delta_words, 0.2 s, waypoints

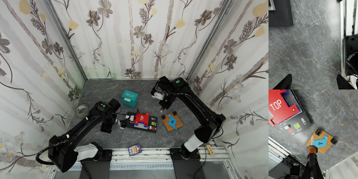R 209 659 389, 0 100 8, 63 -6 77, 7. L -163 750 281, -2 100 -1, -20 -1 -98, 80. Camera 908, 0 78 63, 100 0 0

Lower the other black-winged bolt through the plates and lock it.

R left 34 up 10 near 21 tipaway 2 ccw 8 tipleft 2 close 7 L right 0 close 1
